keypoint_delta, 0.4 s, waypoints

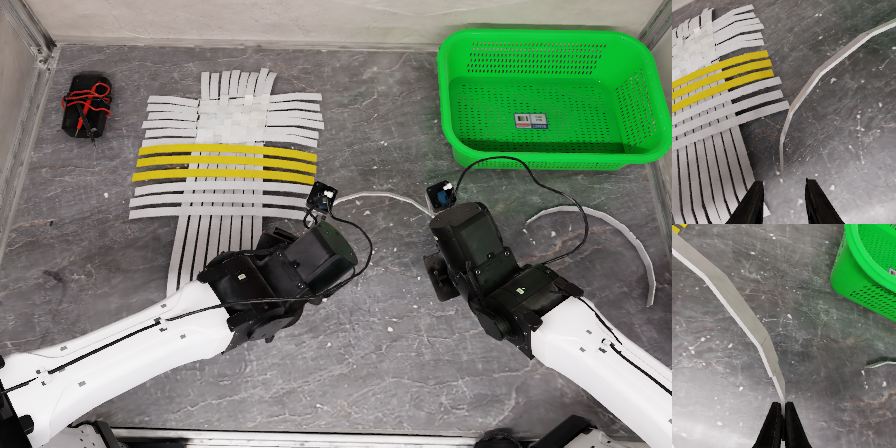R 176 745 290, -2 79 61, 92 -22 32, 1. L -45 725 282, 8 76 64, 92 19 -33, 28. Camera 859, 1 92 40, 100 -1 0

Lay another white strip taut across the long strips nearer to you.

R500500500504499501496501499 L495529509510494504502494508
